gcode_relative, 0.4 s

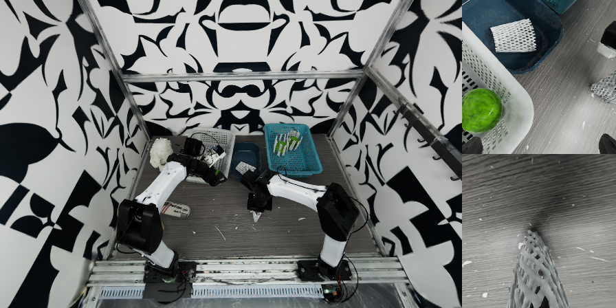R 232 -56 59, -2 4 -100, -17 -98 -3, 0. L 351 119 180, 26 -60 -76, -78 -59 21, 91. Camera -127 63 907, 63 0 -78, -1 -100 0

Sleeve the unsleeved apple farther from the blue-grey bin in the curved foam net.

T1 G91 G1 X-0.2 Y0.6 Z-0.3 A-0.1 B0.1 C0.0 S0.0
T2 G91 G1 X40.4 Y42.7 Z0.7 A7.7 B5.2 C5.6 S91.4
